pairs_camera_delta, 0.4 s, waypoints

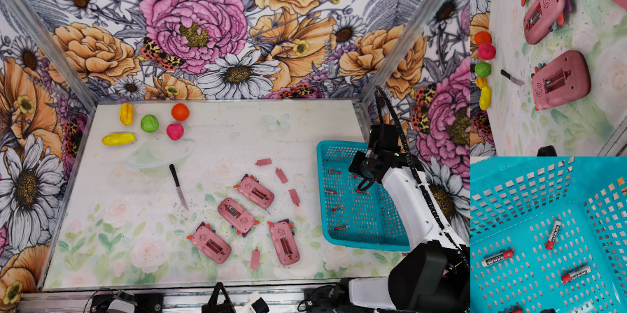R 404 40 781, 29 10 95, 86 40 -31, 0. L -40 345 657, -9 -52 85, 28 80 53, 0. Camera 843, 1 -48 -88

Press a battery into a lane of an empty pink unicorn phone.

R: position x=+16 y=+26 z=+76 rotation rx=+11.7 ry=+12.0 rz=+14.6 | L: position x=+0 y=+0 z=+0 rotation rx=+0.1 ry=+0.1 rz=+0.1
